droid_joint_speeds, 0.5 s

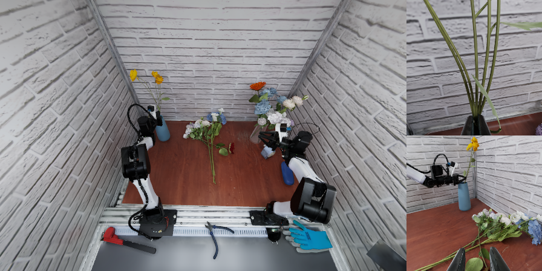R joints -19 79 49 32 -83 3, 349 -252 305, 46 89 -1, 89 -46 -2, 20. L joints 13 112 73 39 21 4, 579 370 250, 99 -14 -1, -14 -99 -6, 3. Camera -131 64 894, 63 0 -78, 1 -100 1

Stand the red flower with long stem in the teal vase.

[0.00, 0.00, 0.00, 0.00, 0.00, 0.00, 0.78, 0.00, 0.00, 0.00, 0.01, 0.01, 0.00, 0.45]
